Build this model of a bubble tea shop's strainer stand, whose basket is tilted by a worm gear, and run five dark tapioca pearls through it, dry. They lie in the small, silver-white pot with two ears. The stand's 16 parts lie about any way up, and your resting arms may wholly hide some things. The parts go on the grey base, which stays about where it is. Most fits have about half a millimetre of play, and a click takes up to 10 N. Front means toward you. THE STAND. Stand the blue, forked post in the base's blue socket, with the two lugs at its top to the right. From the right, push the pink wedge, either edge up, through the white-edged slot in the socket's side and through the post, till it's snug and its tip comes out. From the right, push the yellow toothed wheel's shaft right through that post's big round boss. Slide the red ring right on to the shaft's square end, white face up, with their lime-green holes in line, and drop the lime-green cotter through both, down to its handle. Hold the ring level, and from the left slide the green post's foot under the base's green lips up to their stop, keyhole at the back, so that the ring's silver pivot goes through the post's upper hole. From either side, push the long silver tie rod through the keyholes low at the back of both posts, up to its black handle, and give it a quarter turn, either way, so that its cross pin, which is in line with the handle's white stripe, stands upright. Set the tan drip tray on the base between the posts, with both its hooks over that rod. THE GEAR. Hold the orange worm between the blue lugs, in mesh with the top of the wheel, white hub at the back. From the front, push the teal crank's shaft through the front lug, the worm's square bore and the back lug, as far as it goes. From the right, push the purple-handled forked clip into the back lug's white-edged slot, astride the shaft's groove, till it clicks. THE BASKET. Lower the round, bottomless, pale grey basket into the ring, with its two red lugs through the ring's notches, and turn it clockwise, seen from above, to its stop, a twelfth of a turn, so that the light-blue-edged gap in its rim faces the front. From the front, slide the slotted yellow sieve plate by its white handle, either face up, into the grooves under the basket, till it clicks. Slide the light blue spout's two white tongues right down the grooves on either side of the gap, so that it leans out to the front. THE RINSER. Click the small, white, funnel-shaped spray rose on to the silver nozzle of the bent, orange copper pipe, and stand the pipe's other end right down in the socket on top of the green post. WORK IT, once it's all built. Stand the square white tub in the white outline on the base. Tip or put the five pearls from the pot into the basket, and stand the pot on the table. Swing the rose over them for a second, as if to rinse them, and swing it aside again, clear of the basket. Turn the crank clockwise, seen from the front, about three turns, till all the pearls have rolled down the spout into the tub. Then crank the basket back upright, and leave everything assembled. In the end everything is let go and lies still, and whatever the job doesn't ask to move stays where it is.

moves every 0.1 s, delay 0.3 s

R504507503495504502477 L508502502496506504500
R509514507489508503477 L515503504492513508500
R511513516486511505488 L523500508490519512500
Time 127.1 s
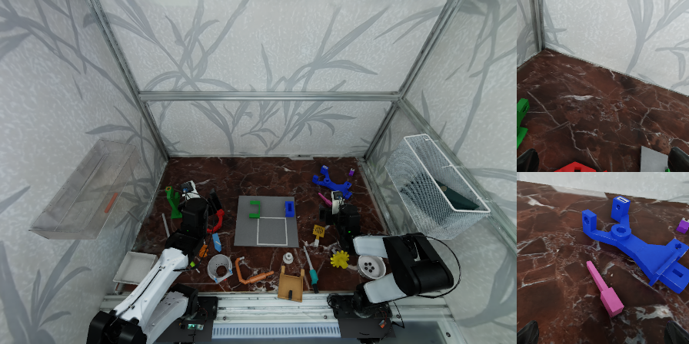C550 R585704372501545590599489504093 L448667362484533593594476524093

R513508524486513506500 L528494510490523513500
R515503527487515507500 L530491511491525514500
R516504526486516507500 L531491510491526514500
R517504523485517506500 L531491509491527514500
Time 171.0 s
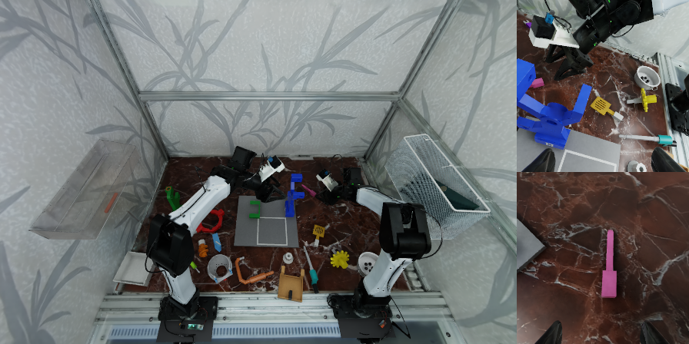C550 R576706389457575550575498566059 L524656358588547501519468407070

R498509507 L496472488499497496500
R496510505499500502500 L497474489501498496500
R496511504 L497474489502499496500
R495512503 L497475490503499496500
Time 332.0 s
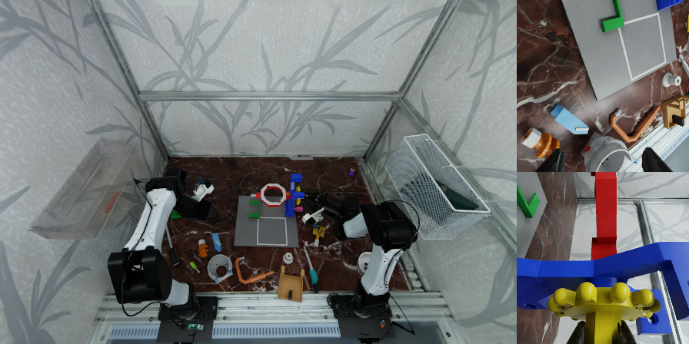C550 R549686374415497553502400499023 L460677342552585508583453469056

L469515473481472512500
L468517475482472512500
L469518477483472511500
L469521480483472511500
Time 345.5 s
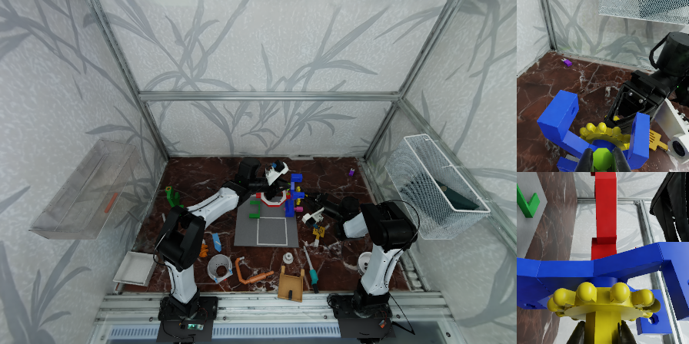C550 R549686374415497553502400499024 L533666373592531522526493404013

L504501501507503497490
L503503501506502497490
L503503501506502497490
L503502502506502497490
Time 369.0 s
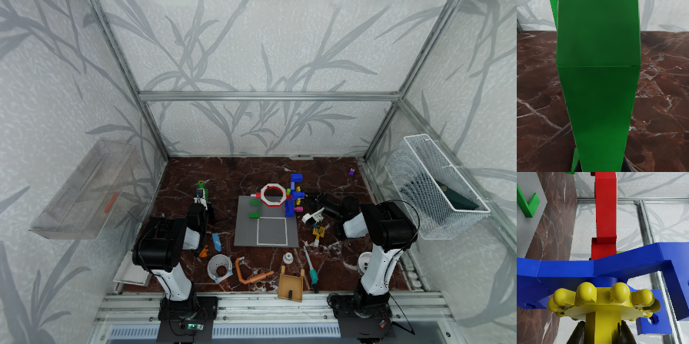C550 R549686374415497553502400499024 L443706379492538592600502508014

L528469510514499497490
L527471508514499496490
L528472506513499496490
L534473504513499496490
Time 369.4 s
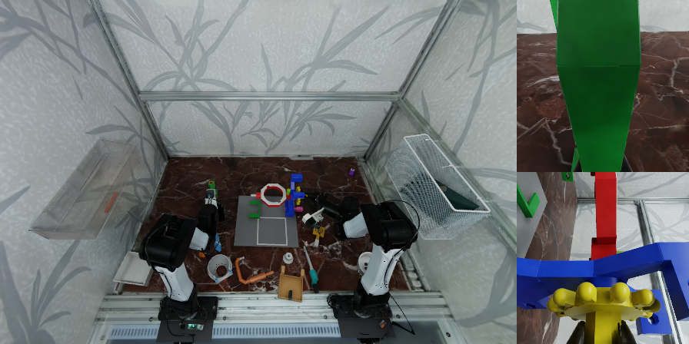C550 R549686374415497553502400499024 L454706379494536593600503505014

L532474504512500495490
L531477503511499495490
L528479503510498495490
L527480503509497495490
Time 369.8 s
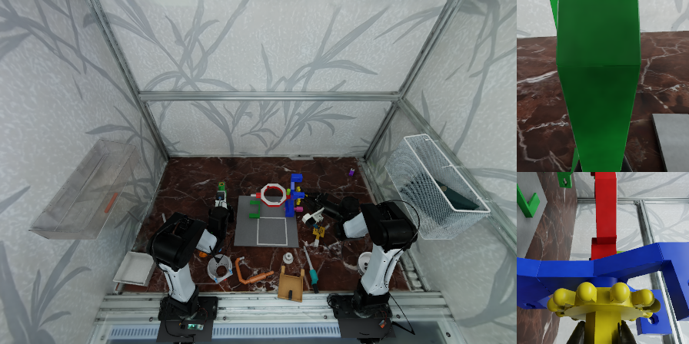C550 R549686374415497553502400499024 L465706377497534594600504502014

L526481502508498495490
L516482504508498495490
L521483505507501493490
L526483506507504492490
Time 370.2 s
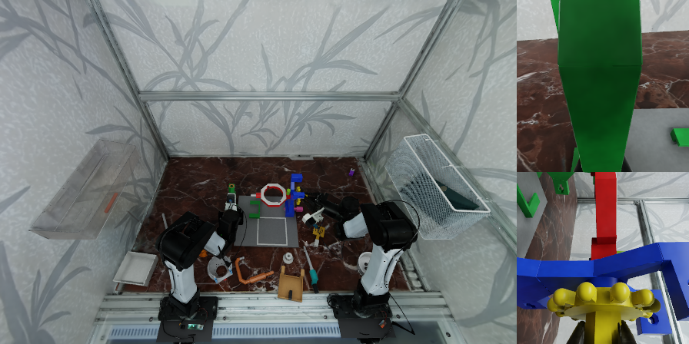C550 R549686374415497553502400499024 L474706375497532595600506501014

L529483506507506491490
L532484506506508491490
L535484506506510490490
L538485506506511490490
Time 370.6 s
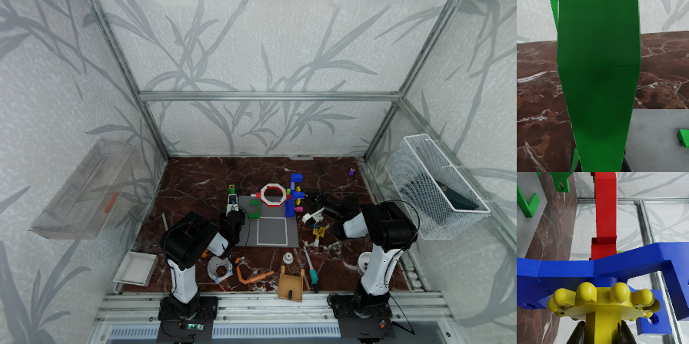C550 R549686374415497553502400499024 L473706374490531595599509507014

L541485506506512489490
L543485506505513489490
L543485506505514488490
L543485506505515488490
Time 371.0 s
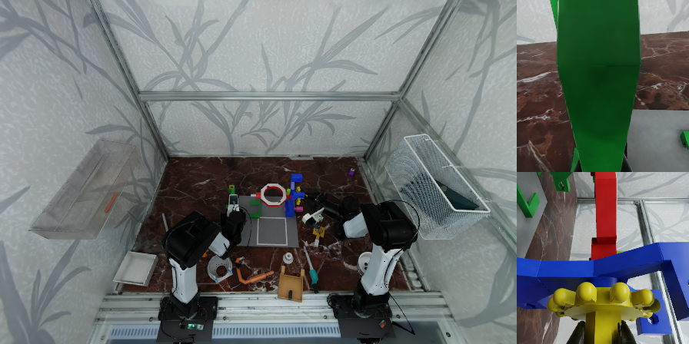C550 R549686374415497553502400499024 L473706374487530595599511510014

L543485506505515488490
L543485506505515487490
L543485506505516487490
L543485506505516487490
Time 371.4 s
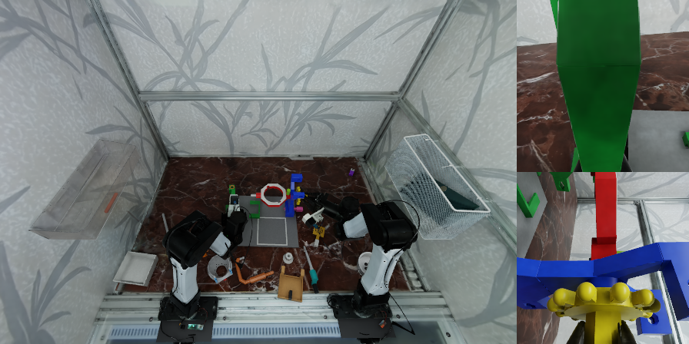C550 R549686374415497553502400499024 L473706374485529595599512512014

L543485506505516487490
L543485506505516487490
L528486504505517487490
L513487503505519486490
L500488502506520486490
L500488501505517489490
L498484500503510494490
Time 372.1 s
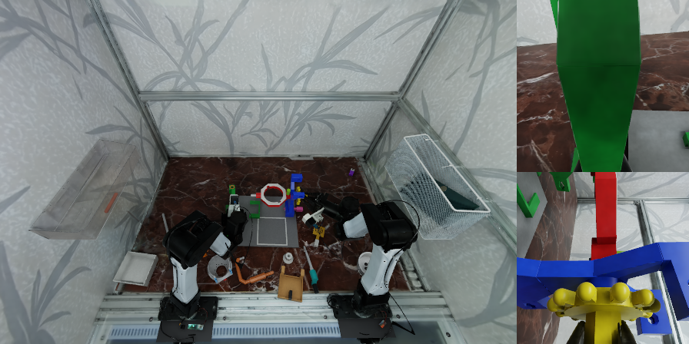C550 R549686374415497553502400499024 L473706374487529595599511510014

L496481499501504498490
L498477501
L501473504503499499490
L511474507506499498490
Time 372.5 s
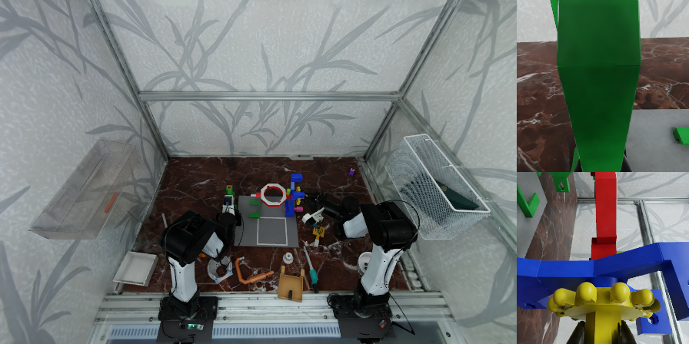C550 R549686374415497553502400499024 L472707374501529596600502498014

L520474509507498497490
L525475511509498496490
L525476512509498495490
L526477512510500492490
